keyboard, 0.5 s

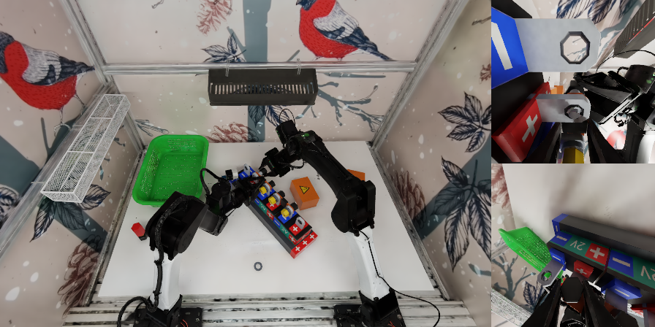R 69 745 581, -58 81 12, 55 49 -68, 26. L 55 748 533, 78 2 62, 2 -100 1, 32. Camera 887, 0 77 64, 100 0 0

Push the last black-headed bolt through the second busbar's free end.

R> a3 s2 x26 L> x10
